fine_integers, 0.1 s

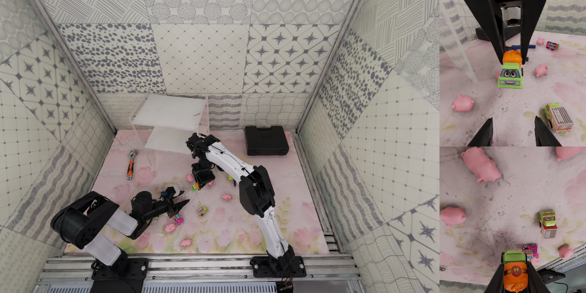R 304 10 124, -16 22 -96, -86 -50 3, 25. L 259 81 85, 52 -81 -26, -85 -53 -7, 46. Camera -119 -69 903, 63 -1 -77, -1 -100 1
30426,963,12425,-26017,14985,3833,2457,25925,8065,8545,18407,-10847,14650,4609

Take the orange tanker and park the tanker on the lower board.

30425,963,12426,-26007,14973,3841,1938,26856,7140,9066,18965,-11290,13812,4602
